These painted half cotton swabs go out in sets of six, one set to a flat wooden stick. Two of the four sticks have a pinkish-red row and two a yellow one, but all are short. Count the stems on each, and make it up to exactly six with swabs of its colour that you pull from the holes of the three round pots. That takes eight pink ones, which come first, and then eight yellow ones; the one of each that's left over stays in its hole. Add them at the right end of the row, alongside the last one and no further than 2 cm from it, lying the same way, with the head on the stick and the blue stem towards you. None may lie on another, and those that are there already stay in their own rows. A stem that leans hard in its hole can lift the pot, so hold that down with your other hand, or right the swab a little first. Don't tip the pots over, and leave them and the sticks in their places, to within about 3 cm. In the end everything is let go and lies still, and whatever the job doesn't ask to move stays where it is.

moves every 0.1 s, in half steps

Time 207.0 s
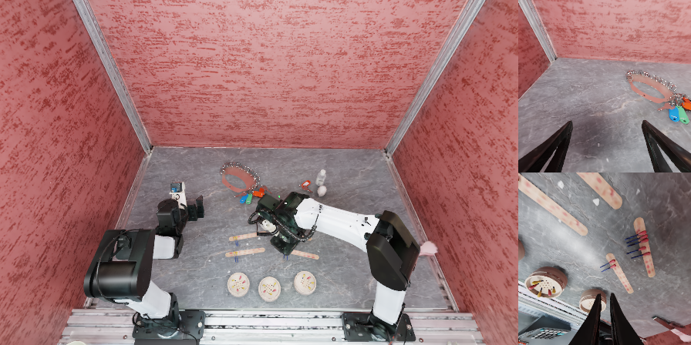C550 R526701335505600502563496577012 L438695382502536593600493500092

R466468481517442520500
R466468474516440522500
R464468475515440524500
R464468475513440525500
R464468475513440525500
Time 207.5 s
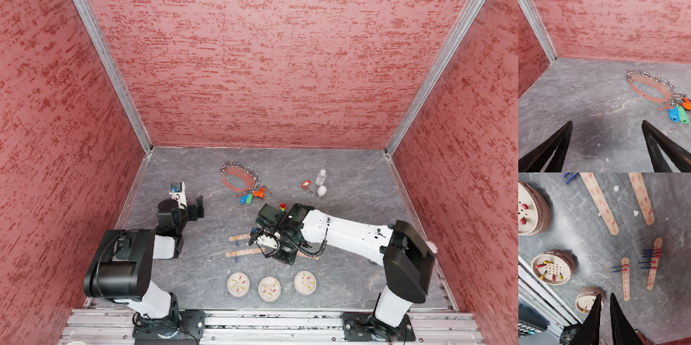C550 R523699329496600507533495594012 L438695382502536593600493500092

R463468473511440525500
R461468470510440527500
R459468470508440528500
R459470470508440528500
R459470470508440528500
